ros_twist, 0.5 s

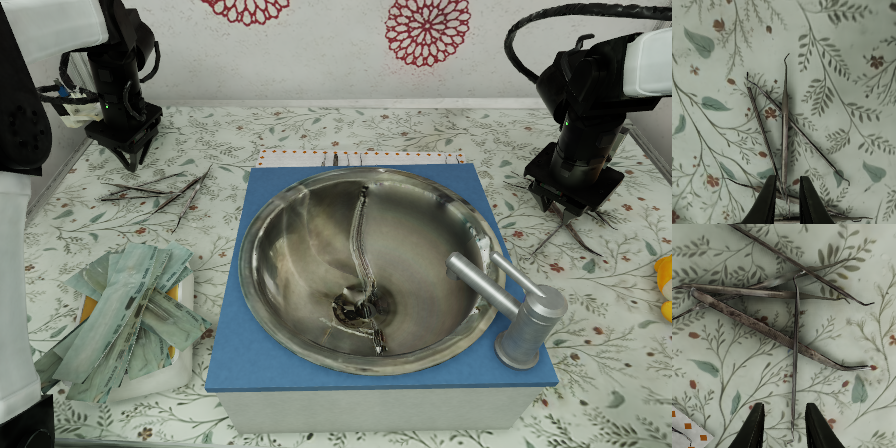R 379 -300 55, 18 -20 -96, -74 -67 0, 29. L 475 373 70, 6 23 -97, 97 -24 1, 16. Camera -71 13 486, 70 3 -72, 3 -100 -2

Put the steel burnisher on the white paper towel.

right_twist: {linear: {x: 0.001, y: 0.000, z: -0.011}, angular: {x: 0.00, y: 0.00, z: 0.01}}
right_gripper: {position: 0.029}
left_twist: {linear: {x: 0.001, y: 0.002, z: -0.017}, angular: {x: 0.00, y: 0.00, z: 0.00}}
left_gripper: {position: 0.015}
